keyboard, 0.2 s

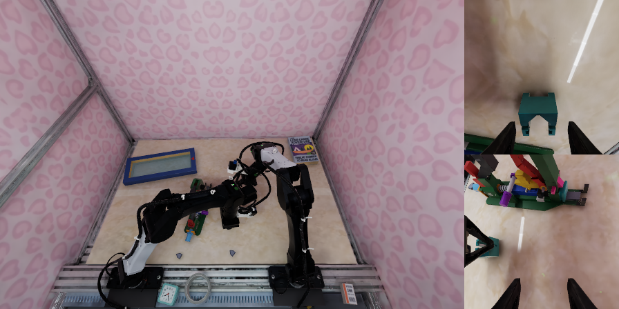R 12 797 475, -66 71 -24, -5 27 96, 48. L -35 844 322, -11 99 -3, 18 -1 -98, 55. Camera 884, -1 77 64, 100 2 0

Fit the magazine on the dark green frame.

L> f6
